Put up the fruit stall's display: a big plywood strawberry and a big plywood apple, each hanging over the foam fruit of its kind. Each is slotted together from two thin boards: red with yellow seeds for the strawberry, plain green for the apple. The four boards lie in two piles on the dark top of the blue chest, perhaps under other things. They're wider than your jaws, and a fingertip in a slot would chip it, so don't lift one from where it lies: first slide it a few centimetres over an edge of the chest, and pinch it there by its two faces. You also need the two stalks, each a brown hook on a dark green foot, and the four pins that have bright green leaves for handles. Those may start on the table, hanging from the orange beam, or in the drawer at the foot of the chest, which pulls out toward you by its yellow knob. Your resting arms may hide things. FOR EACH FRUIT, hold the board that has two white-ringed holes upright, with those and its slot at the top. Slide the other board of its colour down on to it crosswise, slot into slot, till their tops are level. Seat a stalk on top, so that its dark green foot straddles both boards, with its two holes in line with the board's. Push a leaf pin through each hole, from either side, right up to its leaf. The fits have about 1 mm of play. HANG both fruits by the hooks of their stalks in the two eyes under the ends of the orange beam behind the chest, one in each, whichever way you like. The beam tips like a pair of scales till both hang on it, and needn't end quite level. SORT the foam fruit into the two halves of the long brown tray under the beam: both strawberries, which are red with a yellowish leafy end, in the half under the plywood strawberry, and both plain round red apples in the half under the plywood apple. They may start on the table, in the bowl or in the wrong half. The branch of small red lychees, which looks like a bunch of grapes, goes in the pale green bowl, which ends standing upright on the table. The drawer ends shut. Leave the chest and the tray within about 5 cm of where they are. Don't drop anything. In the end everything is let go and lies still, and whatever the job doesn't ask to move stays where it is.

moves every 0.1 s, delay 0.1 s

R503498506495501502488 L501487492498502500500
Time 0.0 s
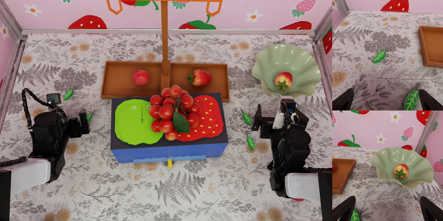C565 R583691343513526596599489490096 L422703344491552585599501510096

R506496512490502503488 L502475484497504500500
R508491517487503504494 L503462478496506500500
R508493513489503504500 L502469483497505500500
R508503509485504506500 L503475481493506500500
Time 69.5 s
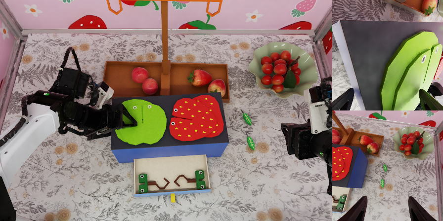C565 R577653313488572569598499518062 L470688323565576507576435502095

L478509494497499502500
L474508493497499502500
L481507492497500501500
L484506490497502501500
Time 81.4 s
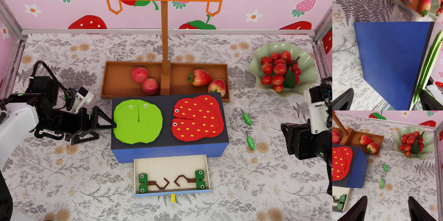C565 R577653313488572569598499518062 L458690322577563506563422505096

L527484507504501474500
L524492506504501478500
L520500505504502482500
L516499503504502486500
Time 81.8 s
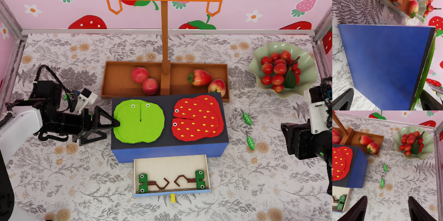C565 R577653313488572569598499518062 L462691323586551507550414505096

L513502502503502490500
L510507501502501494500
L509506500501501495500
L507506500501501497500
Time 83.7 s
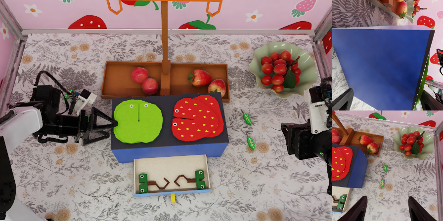C565 R577653313488572569598499518062 L460692324591541507541409501096

L496504499
L498504499
L499504499
L499504499
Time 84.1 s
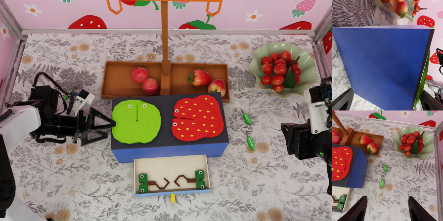C565 R577653313488572569598499518062 L460692324591541507541409501096

L499504499
L499504499
L499504499
L499504499
L500486499500500502460
L501468499500500503460
L504454499500500513460
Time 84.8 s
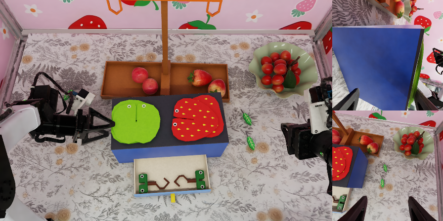C565 R577653313488572569598499518062 L460689324592539507539408501069

L508446498498500519460
L523442498499500521463
L536443495498500519482
L545459492497498517500
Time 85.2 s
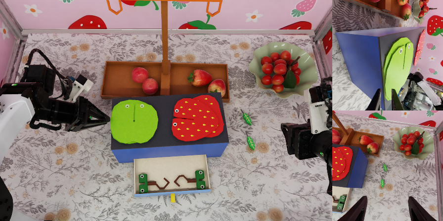C565 R577653313488572569598499518062 L463676326577563506563423499013

L547472494496496516500
L538480497497495511500
L539480500499495510500
L542482502499495510500
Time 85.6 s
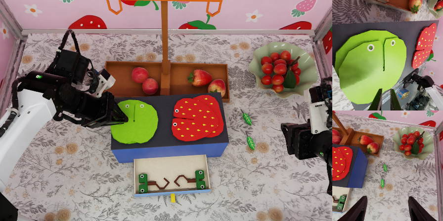C565 R577653313488572569598499518062 L474672323562579504579438502013

L539485503499496508500
L545486499499497509500
L545486499498497510500
L541485499499497508500
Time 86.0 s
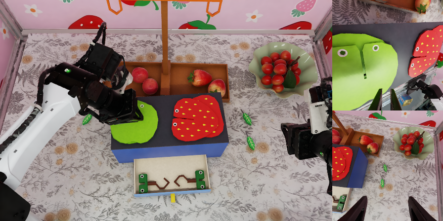C565 R577653313488572569598499518062 L485672325546589504588454503013

L540490496499497507500
L532496493497497506500
L531497495497497504500
L530496495498498502500
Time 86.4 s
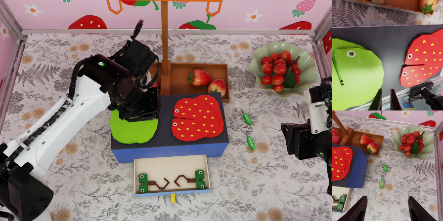C565 R577653313488572569598499518062 L494673326533594504594467504013

L524493493
L519493492499499496500
L515494493499499494500
L516496494499499493500
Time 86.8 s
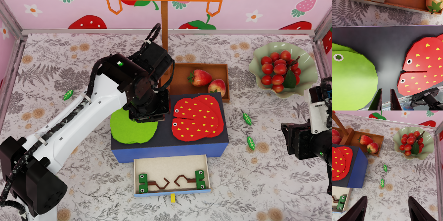C565 R577653313488572569598499518062 L496675326527596504596472505013

L517499493499500492500
L518501493499500492500
L519500493499501491500
L520496494500501490500
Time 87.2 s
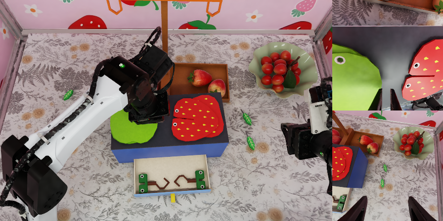C565 R577653313488572569598499518062 L495679326525597504597475506013

L521493494500501490500
L520490494500501490500
L520488494500501490500
L520488493500501490500
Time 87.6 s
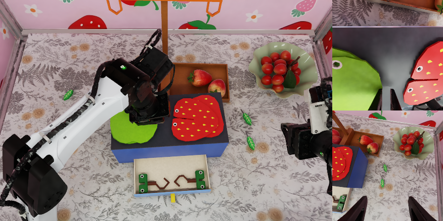C565 R577653313488572569598499518062 L495680326525597504596475506013

L520488493500501490500
L519488493499501490500
L517489492499501491500
L512489494499501492500
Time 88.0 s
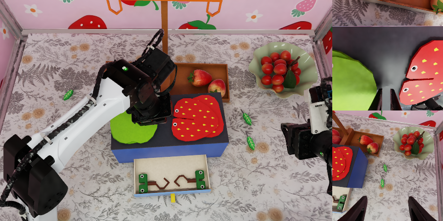C565 R577653313488572569598499518062 L498680325529596504596471506013

L508490495499501494500
L504491497500500496500
L501492498
L500494499
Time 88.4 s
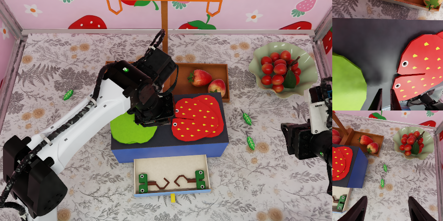C565 R577653313488572569598499518062 L500678324533594503594467506013

L499498500
hold
L499502500
L499502500
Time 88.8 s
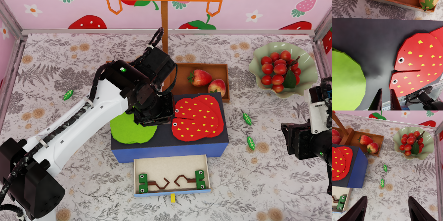C565 R577653313488572569598499518062 L501677324534594504594466506013

L499502500
L499502500
L499502500
L499502500
L499502500
L499502500
L499502500
L499502500
L499502500
L497507500
L494511500
L494511501
L494503503
L495496505504501498500
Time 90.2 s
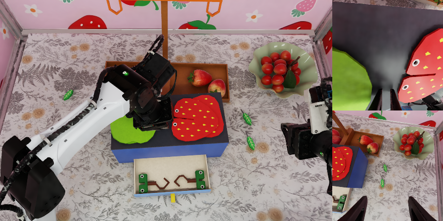C565 R577653313488572569598499518062 L499682322532595501595468507012

L493497505503501498500
L490497504503501498500
L488497504
L488497504
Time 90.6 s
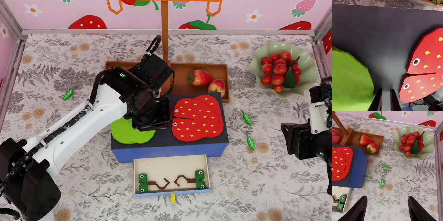C565 R577653313488572569598499518062 L497681322533594502594467506012

L492497504
L495497503
L496497503
L496497503
